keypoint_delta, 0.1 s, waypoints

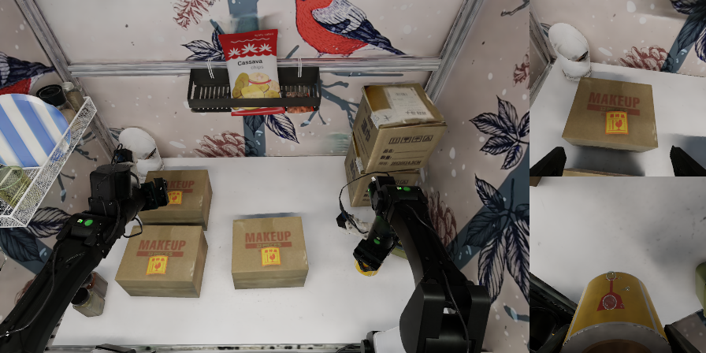R 272 746 354, 1 100 -5, 68 3 73, 71. L -311 605 487, -1 52 85, 99 -11 8, 82. Camera 909, -1 76 65, 100 1 0

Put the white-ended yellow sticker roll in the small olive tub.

R559490545517499504488499490 L501500500494499501503498500
